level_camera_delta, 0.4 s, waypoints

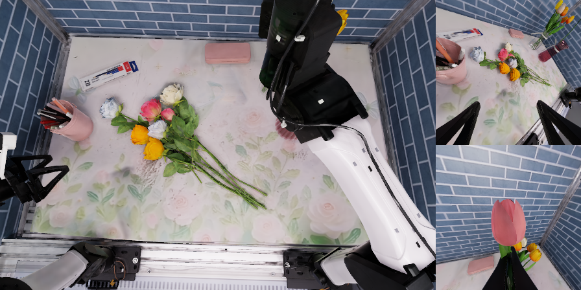R 140 308 355, 28 11 95, 96 -11 -27, 4. L -386 552 102, 61 54 57, 79 -49 -37, 92. Camera 747, 1 96 26, 100 -1 0

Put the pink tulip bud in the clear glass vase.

R560457560521523507496 L500500500
